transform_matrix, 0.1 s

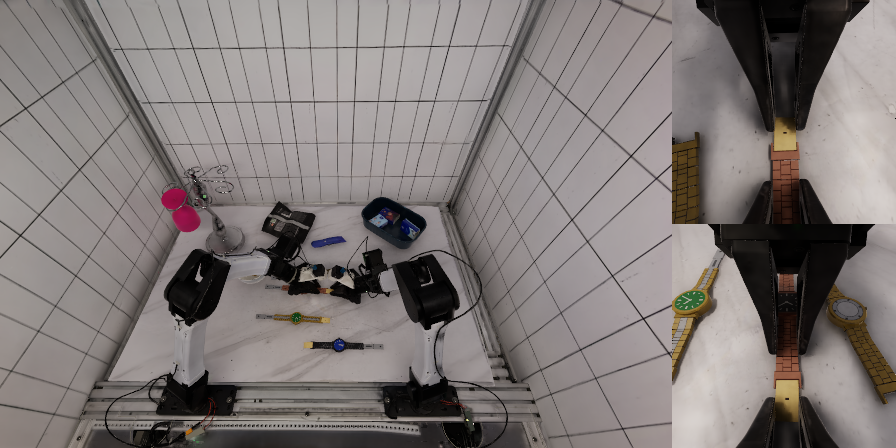R 323 -65 13, 7 86 -51, 100 -9 -1, 16. L 329 -5 13, -8 -71 -70, -99 11 0, 18. Camera -141 -83 891, 66 1 -75, 0 -100 -1
right matrix: 0.049 0.996 0.072 0.323 0.510 -0.087 0.856 -0.065 0.859 -0.005 -0.512 0.013; gripper: 0.016
left matrix: -0.079 -0.994 -0.079 0.329 -0.695 0.112 -0.711 -0.005 0.715 -0.001 -0.699 0.013; gripper: 0.018

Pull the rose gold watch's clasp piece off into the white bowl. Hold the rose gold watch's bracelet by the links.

right matrix: 0.066 0.995 0.071 0.320 0.531 -0.095 0.842 -0.079 0.845 -0.018 -0.534 0.018; gripper: 0.000
left matrix: -0.068 -0.995 -0.077 0.329 -0.713 0.102 -0.694 -0.001 0.698 0.008 -0.716 0.009; gripper: 0.000
